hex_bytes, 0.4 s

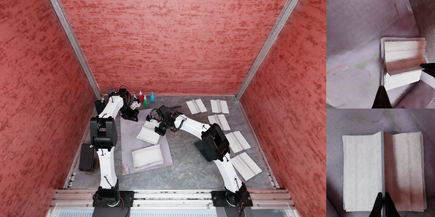R -34 845 498, -46 87 17, 38 2 92, 3. L -166 802 555, 39 92 4, 87 -35 -35, 0. Camera 891, 1 77 63, 100 -1 0

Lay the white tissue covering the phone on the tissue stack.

8027F78017FF802813DAD800800800800800800FFF
